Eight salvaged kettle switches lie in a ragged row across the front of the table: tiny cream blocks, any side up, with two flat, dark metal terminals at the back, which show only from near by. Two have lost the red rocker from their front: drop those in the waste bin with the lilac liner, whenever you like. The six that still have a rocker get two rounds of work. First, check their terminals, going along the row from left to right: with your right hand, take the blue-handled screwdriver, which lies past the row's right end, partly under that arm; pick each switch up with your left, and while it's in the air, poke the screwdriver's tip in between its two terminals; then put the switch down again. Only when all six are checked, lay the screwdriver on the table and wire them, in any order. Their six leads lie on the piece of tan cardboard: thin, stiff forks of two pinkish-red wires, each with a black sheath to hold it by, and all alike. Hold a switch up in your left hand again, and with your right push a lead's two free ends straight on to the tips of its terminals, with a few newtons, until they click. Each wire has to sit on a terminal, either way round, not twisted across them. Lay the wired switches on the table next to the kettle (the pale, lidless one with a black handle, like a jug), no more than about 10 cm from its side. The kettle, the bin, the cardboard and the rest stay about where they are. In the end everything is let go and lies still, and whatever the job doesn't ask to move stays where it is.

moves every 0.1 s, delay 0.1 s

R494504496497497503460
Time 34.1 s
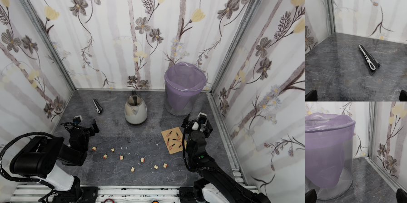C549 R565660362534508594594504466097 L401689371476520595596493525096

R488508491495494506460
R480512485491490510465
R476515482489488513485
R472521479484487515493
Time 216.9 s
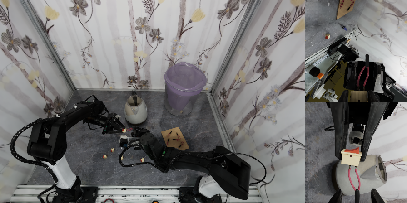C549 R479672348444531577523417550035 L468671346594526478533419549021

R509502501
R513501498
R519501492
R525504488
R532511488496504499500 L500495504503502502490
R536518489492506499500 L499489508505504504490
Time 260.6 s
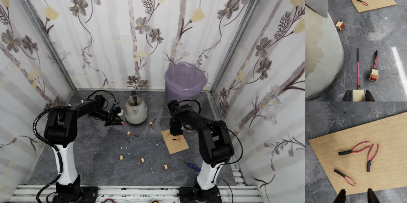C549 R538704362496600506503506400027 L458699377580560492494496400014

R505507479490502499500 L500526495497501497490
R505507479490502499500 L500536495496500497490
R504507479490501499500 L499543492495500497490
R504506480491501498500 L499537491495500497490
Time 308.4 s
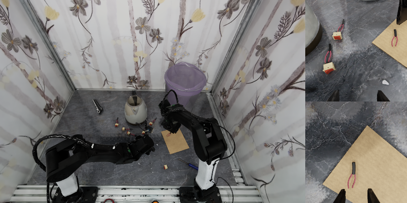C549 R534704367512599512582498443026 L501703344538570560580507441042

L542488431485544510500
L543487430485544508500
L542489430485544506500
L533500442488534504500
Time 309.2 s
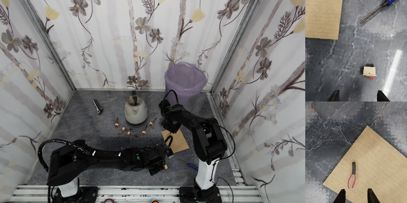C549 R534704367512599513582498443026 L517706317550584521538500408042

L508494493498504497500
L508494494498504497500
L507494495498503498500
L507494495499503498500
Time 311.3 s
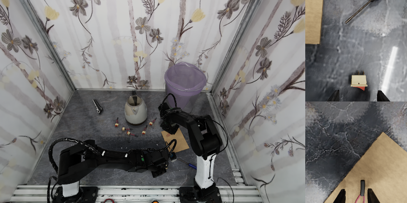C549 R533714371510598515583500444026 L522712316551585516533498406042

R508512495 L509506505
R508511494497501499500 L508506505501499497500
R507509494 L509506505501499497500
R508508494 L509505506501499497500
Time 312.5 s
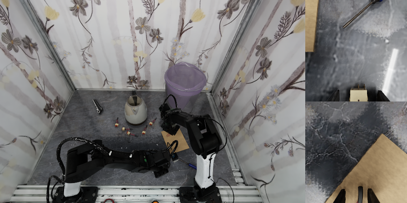C549 R534716371510598514582500443007 L525715316553584516533498406021

R504504495498500499491 L500500501500500500480
R504504494 L499500501500500500480
R504504494 L499501500500500500480
R504504494
R503504494
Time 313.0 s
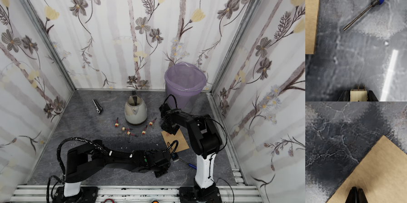C549 R534716371510598515583500444005 L526714317553583516533498405021

R503504494 L498501500
R504504494 L498501500
R504504494 L498501500
R504504494 L498501500
R503504494 L498501500
R503504494 L498501500
R503504494 L498501500
R504504494 L498501500
R503504494 L498501500
R503504494 L498501500
R504504494498501499496 L498501500
R504504494
R504504494498501499496 L498501500
R503504494497501499496
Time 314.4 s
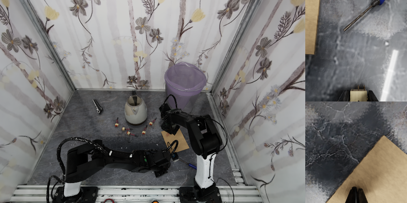C549 R534716371510598515583500444005 L525715317553583516533498405021

R503504494497501499496
R504504494497501499496
R504504494497501499496
R502489493497501499496 L500486500
R500473493497500499496 L499472500
R500456489502504506496 L492457506495493494490
R497440489509509513496 L488442512491486486490
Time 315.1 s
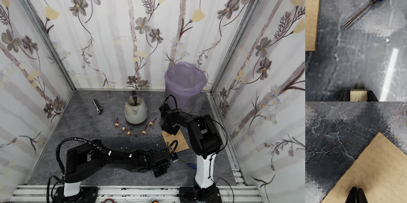C549 R535713368510599511582499443005 L523710317554583516535495406021

R493432489518512523496 L482440518485476476490
R489435485521514528496 L475451519478470471490
R485445482521512532496 L475462518473468467490
R479449485522511535496 L479463520472468463490
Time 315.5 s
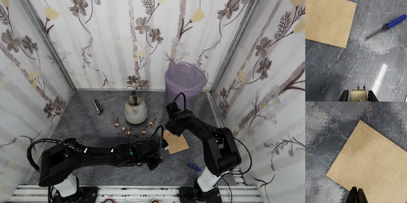C549 R535697359489596527572527435005 L511698324567572521557469424021

R466445493524507539496 L482457522472469458490
R454439501526503543496 L483451524472470455490
R444441516526499544496 L483448526473472452490
R440446526526496543496 L482446527473475451490
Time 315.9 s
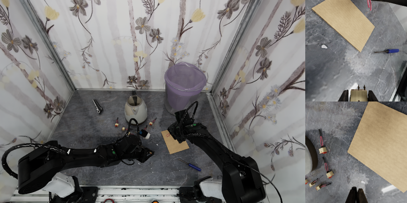C549 R529688355464582544555557438005 L501693331579554529561435455021

R441452532524494540496 L480445527475478450490
R443453534524492537496 L479443527476481450490
R446453536524491535496 L480442526479485451490
R448452534524489533496 L480441525482489451490
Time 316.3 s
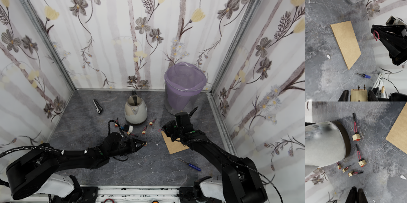C549 R516685362441562551535577447005 L491686340586529542536407491021

R449450532524488532496 L480444525485493453490
R450446529525486531496 L480450525486495456490
R449445526526484531496 L487457526491499467490
R449444522526482530496 L493459527497502476490
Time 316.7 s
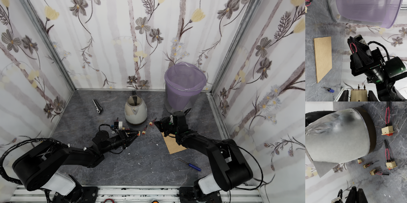C549 R505685371424541551519588457005 L484678350586505551499401511021

R450442509524485525496 L500466517501504484490
R451436497522489519496 L505470510504504489490
R463434495521492515496 L507477501504504493490
R476443499517496512496 L506482501504503495490
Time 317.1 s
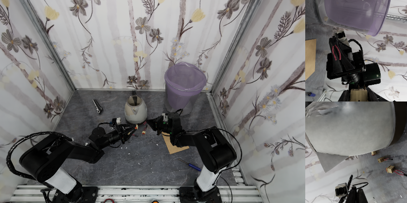C549 R492682369414525544510594466005 L483673353587497550489402513021

R488450506515499510496 L506484502504502495490
R491454507514500508496 L505484503504502496490
R493456507513500508496 L505486503503502496490
R493457507513500508496 L503491501502501498490
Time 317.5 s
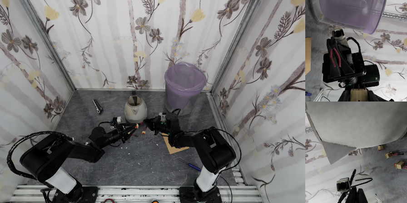C549 R492680370413522544508594468005 L484670354587493549486402511021

R493460505512499507496 L502497500
R495469503509499505496
R496482500505499503496
R498495499
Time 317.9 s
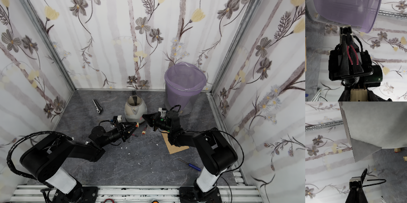C549 R490669372412512546502598478005 L484669354587492548485402510021

R499503499
R500504499
R500504499
R500504499
R500504499
R500504499
R500504499
R500504499
R500504499
R500504500
R500504500
R500504500
R500504500
R500504500
R500503500
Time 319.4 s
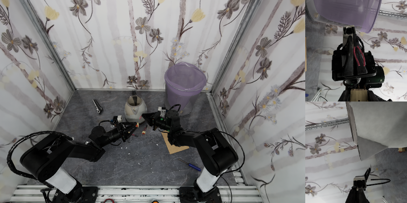C549 R490669371412512546502598478005 L484669354587492548485402510021

R500503500
R500502500
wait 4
R499501497
R498501494498500501496
R498502494
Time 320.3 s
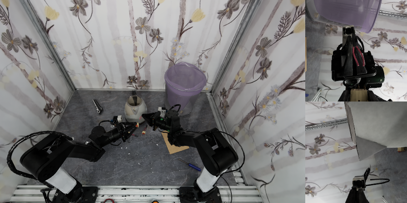C549 R489670371412512545502597478005 L484669354587492548485402510021

R498502492497501501496
R499501492496501501496
R500499493497501501496
R502496496
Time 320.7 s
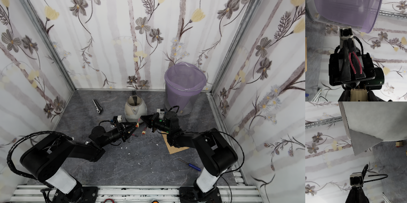C549 R488671369411514543502596474005 L484669354587492548485402510021

R503495498
R503494498
R503493498
R503493498
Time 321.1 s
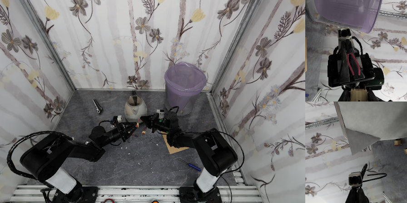C549 R488672369411514544502596472005 L484669354587492548485402510021

R502493498
R501495499
hold
hold
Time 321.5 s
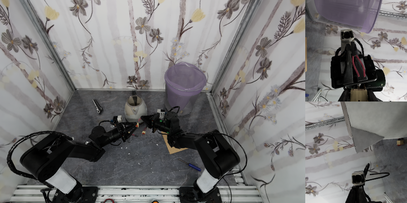C549 R489670368411513544501596473005 L484669354587492548485402510021

hold
R499501499
R498501499
R498500498
R498500498
R498500496
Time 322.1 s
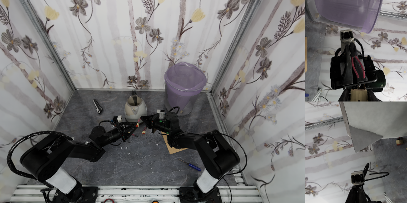C549 R488670368412514545501596473005 L484670354587493549486402511021

R498499495501499500496
R498498495 L500498500
R497497494501498501496 L500498499
R497497493 L500498499
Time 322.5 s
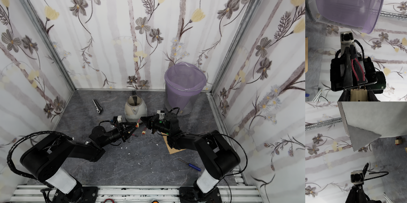C549 R488670367412514545501596473005 L484670354587493549486402511021

R497498493 L500498499
R497498494 L500498500
R497498495 L499498500
R496498495501497500496 L499498500
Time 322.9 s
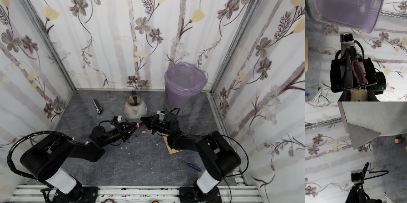C549 R488670366412514545501596472005 L484670354587493548486402511021

R496498495501497500496 L500498500
R496498495501497500496 L500498500
R497498496501497500496 L500498500
R497498496501497500496
R497499496
R498499497
R498499497
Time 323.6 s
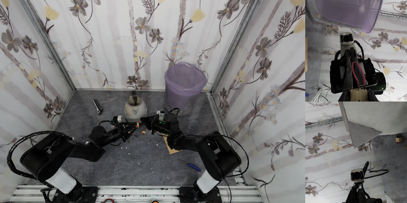C549 R488670366412514545501596473005 L484670354587493548486402511021

R498499497
R498499497
R498499497
R498500498
R498500498
R498500498
R498500498500499500532
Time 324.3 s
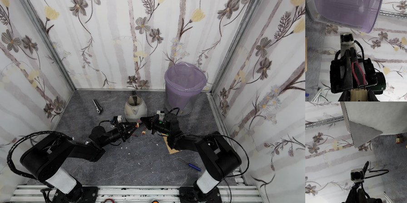C549 R488670366412513545501596473005 L484669354587492548486402511021

R498500498500499500532
R500500501500500500522
R508501511500506500500
R509501513500507500500
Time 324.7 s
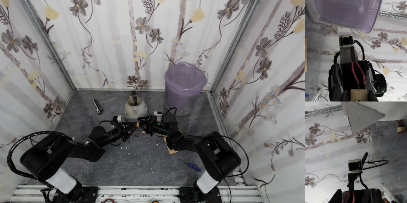C549 R485670361408513537503596474035 L484669354587492549485402510021

R509501513500507500500
R514500512500507500500
R518500511500506500500
R522499506500504500500
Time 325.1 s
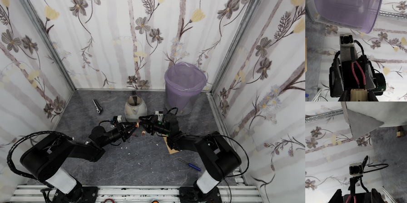C549 R488670364410513542502596473035 L484669354587492549485402510021

R524497502
R527500496501501499500 L489502499502497503490
R530505491502501497500 L478504499503494507490
R538518481505505488500 L463510506506487516490
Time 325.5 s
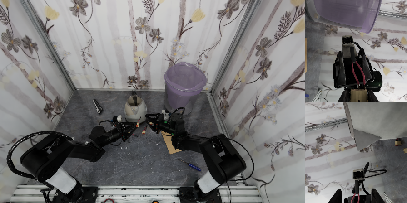C549 R498669366413512547500597475035 L483668354587492549486401507021

R544528474508508480500 L450519515507480525490
R547536470509510474500 L446529523506476533490
R549542472510512469500 L445539526503475538490
R544544477506511470500 L443547528499477543490
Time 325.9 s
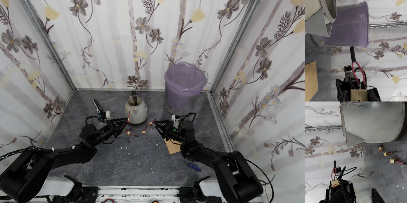C549 R513676355422524558520597487035 L465667362572504569513401492021

R538543480503509472500 L440548531497478546490
R525533489500506480500 L440544537496481550490
R514527494497503487500 L442540540495485552490
R507520497496502492500 L450542545492491554490
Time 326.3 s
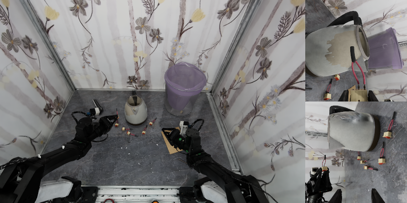C549 R520681352431533564535593491035 L449673373552526582550413496021

R504516498496501495500 L457548548489496555490
R503513498496501497500 L473551546486504552490
R502512498496500498500 L485547542486509549490
R502511498496500499500 L495541537486513546490
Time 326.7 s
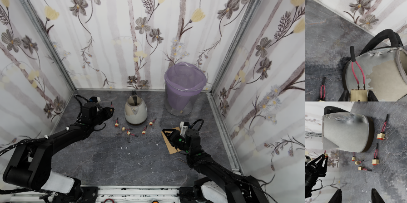C549 R521684352432536564538592489035 L440682394530554579587451500021

R501508499 L501538533486516543490
R500504499 L504540529485518541490
L504543525484519540490
L500550515485513530490
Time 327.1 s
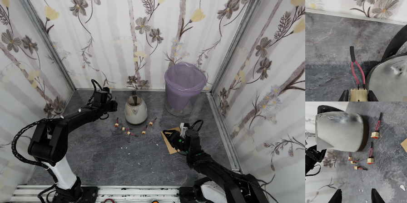C549 R521685352433538564539591487035 L442687407521567571598482489021

L498554505488508520490
L495544495490504512490
L496529493493502507490
L497528493495501504490
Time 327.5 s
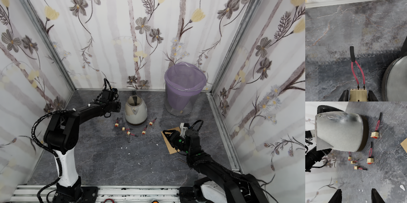C549 R521685352433538563539591487035 L442698410515575565598496482021

L498535494496500503490
L498546494496500502490
L497554491494499502490
L497548490495499502490
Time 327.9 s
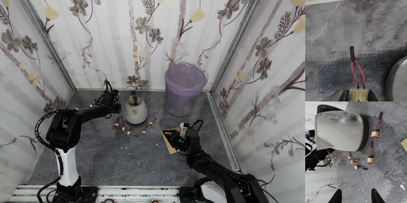C549 R521685352432538563539591487035 L442705411515575565598497482021

L498537492496499502490
L498524493
L499518494
L498517492497500501490
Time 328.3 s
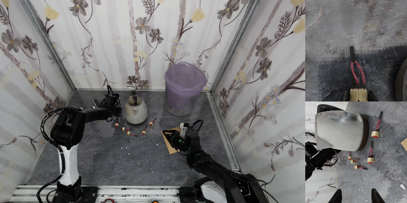C549 R521685352432538563539591487035 L442710411514575565598497482021

L498519490496500502490
L498520489495500502490
L498520488494499502490
L498518490495499501490
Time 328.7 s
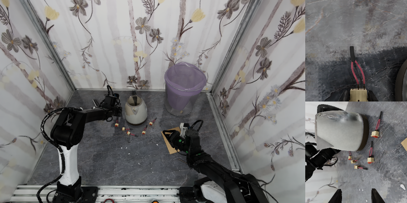C549 R521685352432538563539591487035 L442712410514575564598498482021

L498513492496500501490
L498507495
L499502498
hold
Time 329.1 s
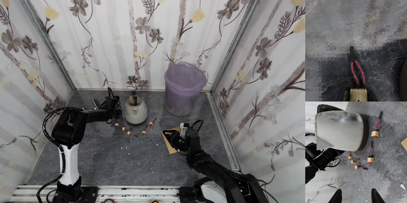C549 R521685352432538563539591487035 L442714409513577563598498482021

hold
L499500499499499500517
L499500499499499500517
L499500499499499500515
hold
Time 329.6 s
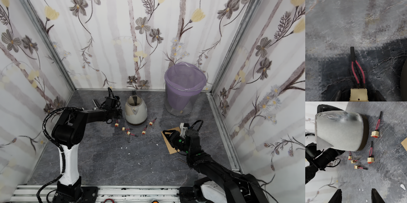C549 R521685352432538563539591487035 L442715408513577562598498482036

hold
hold
L500485497
L499472493
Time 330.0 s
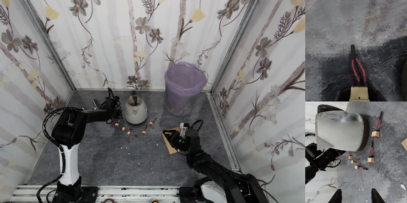C549 R521685352432538563539591487035 L441715408512578561598498482037

L494456479500503500500
L490440468501507500500
L495441452500511500500
L502453441498515500500
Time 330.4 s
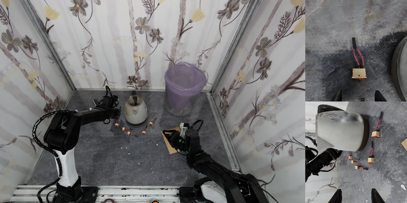C549 R521685352432538563539591487035 L440702400514578561598499479037

L509471433495516501500
L516482429493516502500
L524484430493517502500
L529483430494517501500
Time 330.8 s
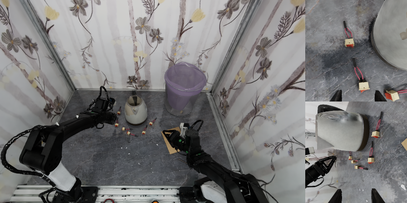C549 R521685352432538563539591487035 L443693380519581555594500467037

L528484432494516501500
L527486431494515501500
L522490439494513501500
L517493447494510501500
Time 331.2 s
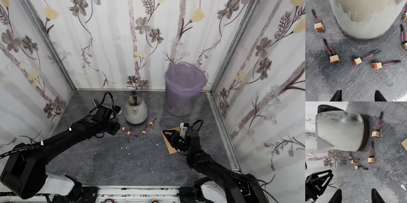C549 R521685352432538563539591487035 L453687360528583548587499451037

L508498466495505501500
L501501481496502500500
L497503491
L497502494
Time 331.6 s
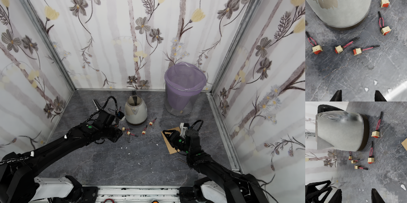C549 R521685352432538563539591487035 L456687353529585544585498447037

L499500495
L499499495
L499499496
L500498498
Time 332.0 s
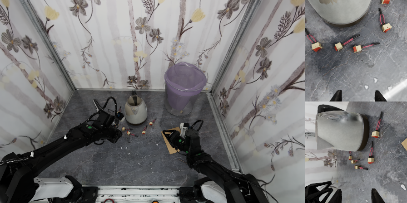C549 R521685352432538563539591487035 L455687352529585543585498447037

hold
hold
hold
hold
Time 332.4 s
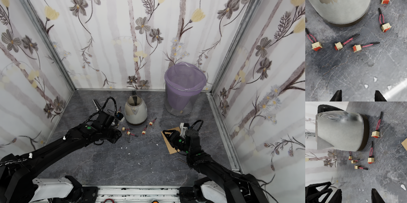C549 R521685352432538563539591487035 L455687352529585543585498447037

hold
hold
hold
hold
